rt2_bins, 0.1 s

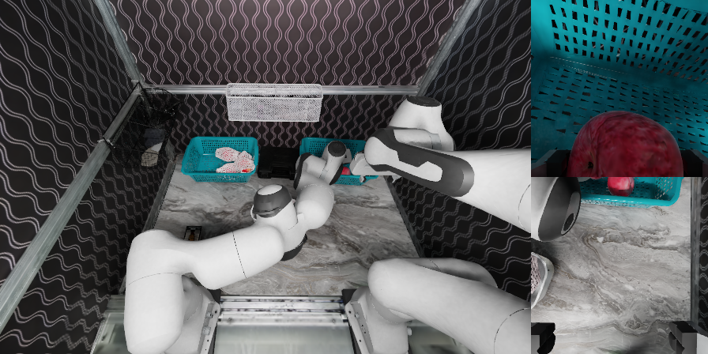R 329 -310 319, -2 -1 -100, -2 -100 1, 78. L 631 -263 56, 49 -16 -86, 3 -98 21, 71. Camera -124 61 886, 63 0 -78, 0 -100 0

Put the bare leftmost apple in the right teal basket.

0 128 128 128 128 128 128 0 128 128 128 128 128 128 41
